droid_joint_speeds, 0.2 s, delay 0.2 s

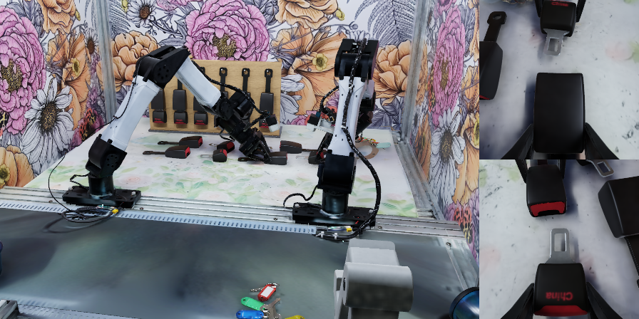R joints -11 118 73 -49 -42 -99, 355 -264 29, 6 66 -75, 100 -8 1, 50. L joints -39 129 82 -7 33 36, 346 -99 21, 3 -73 -68, -100 -5 1, 47. Camera -1079 -254 595, 91 16 -38, 17 -99 0

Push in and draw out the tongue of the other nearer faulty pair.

[-0.01, 0.00, 0.00, 0.03, 0.03, 0.02, 0.84, 0.00, 0.00, 0.02, -0.02, 0.00, 0.01, 0.90]
